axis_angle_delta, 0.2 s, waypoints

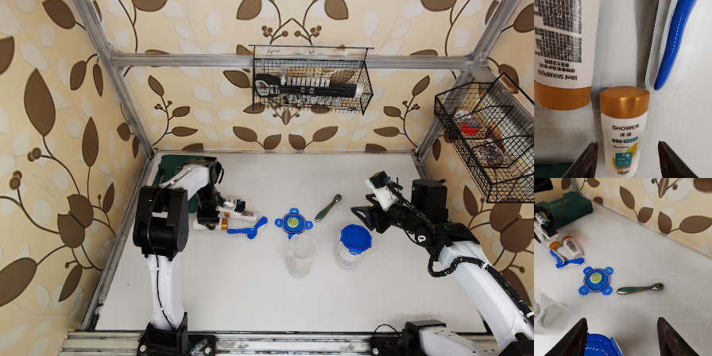R 320 -193 230, 66 55 -51, 64 -77 1, 61. L 382 257 42, -5 0 -100, -100 -4 5, 56. Camera -134 67 885, 64 1 -77, 1 -100 0

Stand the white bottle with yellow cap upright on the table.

right position: 0.0 0.0 0.0; gripper: 6.0
left position: 0.4 0.3 1.3; rotation: 0.01 -0.71 -0.70 3.7; gripper: 5.6
